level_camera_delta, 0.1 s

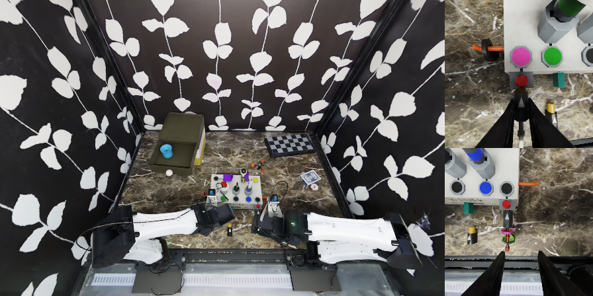R 201 761 228, 0 91 41, 100 0 0, 51. L -30 817 283, 7 87 49, 100 -6 -5, 22. Camera 886, 1 77 63, 100 -1 0

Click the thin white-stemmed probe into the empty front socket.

R500500500500500500501 L506487520510495497490
